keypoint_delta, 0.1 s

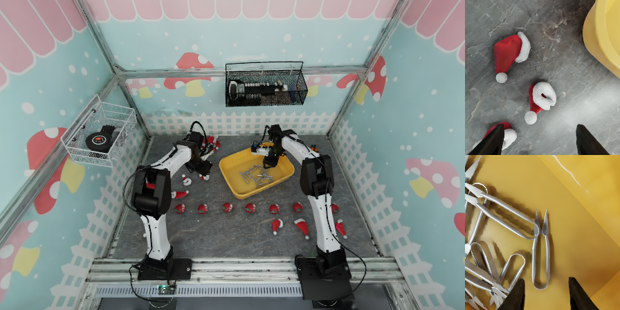R 180 837 610, -24 97 9, 35 0 94, 41. L -154 798 543, 12 97 23, 87 1 -49, 66. Camera 884, 0 78 63, 100 0 0

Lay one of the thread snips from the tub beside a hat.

R491479500515503502498498498 L502525505505501497497501501
